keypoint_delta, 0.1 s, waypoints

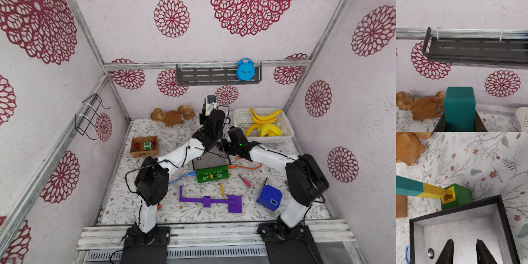R 113 763 531, -45 71 55, 83 55 -4, 25. L 35 527 605, -17 2 99, 99 1 17, 24. Camera 881, -1 77 64, 100 2 0

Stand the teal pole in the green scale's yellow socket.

R500500500497497499504502499 L499505497478498496525499504
